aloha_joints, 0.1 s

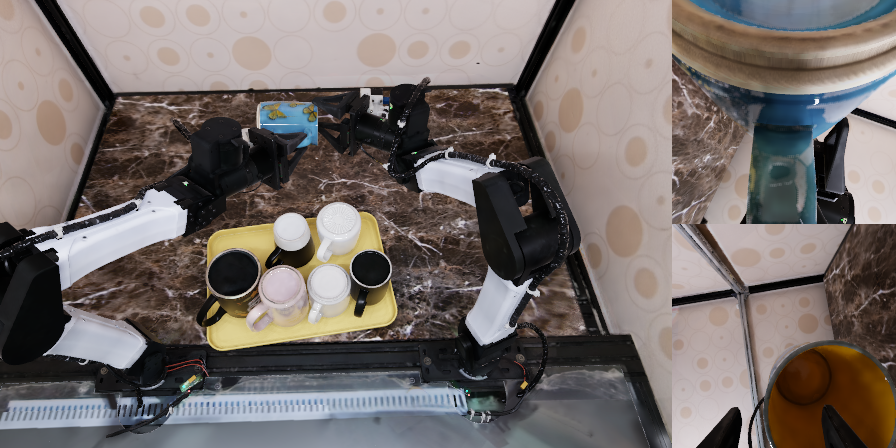R joints 21 99 59 36 -39 95, 420 -26 240, 49 87 -7, -16 1 -99, 54. L joints -37 82 52 15 8 -102, 351 12 237, 68 -69 -27, 37 -1 93, 18. Camera -167 -45 821, 51 -1 -86, -3 -100 -1
[-0.645, 1.437, 0.901, 0.254, 0.142, -1.783, 0.19, 0.371, 1.736, 1.022, 0.622, -0.680, 1.651, 0.58]

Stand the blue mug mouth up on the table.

[-0.645, 1.437, 0.903, 0.243, 0.146, -1.784, 0.00, 0.408, 1.809, 1.093, 0.658, -0.611, 1.669, 0.58]
